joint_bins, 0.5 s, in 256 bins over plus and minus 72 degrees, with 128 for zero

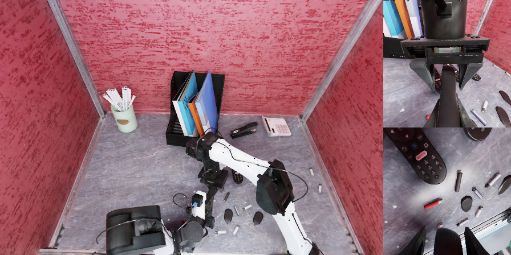R joints 46 131 118 -94 -2 74, 258 -30 98, -22 -19 -96, -43 -86 27, 51. L joints -76 102 18 74 -47 -22, 205 0 116, 87 -47 -11, -44 -87 24, 20. Camera -111 81 910, 65 -1 -76, -1 -100 1

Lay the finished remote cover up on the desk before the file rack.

128 122 119 137 127 128 195 128 127 128 127 129 95 0
